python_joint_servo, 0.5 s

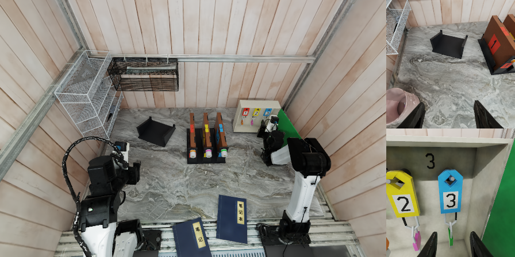R joints -1 122 49 72 10 -1, 525 -351 124, 98 -21 -4, -21 -98 1, 41. L joints 8 34 49 -50 11 8, 222 305 264, 82 -8 -57, -10 -100 0, 60. Camera -106 90 878, 62 -3 -78, -4 -100 1
right.servo_j([-0.025, 2.138, 0.850, 1.258, 0.170, -0.009])
right.gripper.move(0.041)
left.servo_j([0.145, 0.594, 0.859, -0.868, 0.186, 0.138])
left.gripper.move(0.060)

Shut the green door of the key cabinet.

right.servo_j([-0.016, 2.082, 0.794, 1.320, 0.174, -0.009])
